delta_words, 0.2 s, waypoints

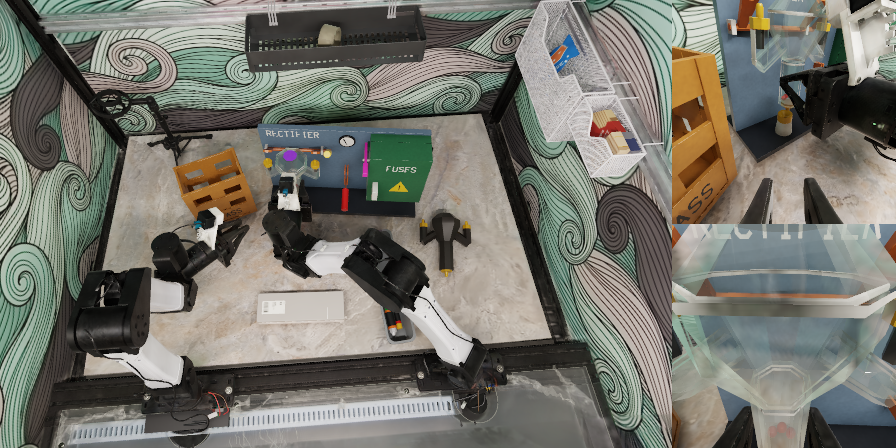R -114 864 554, 4 8 100, 100 1 -4, 34. L -238 875 444, 68 15 71, 73 -8 -68, 23. Camera 992, -1 89 46, 100 1 0

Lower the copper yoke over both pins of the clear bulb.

R right 1 away 1 tipaway 0 close 11 L away 1 tipaway 0 close 1
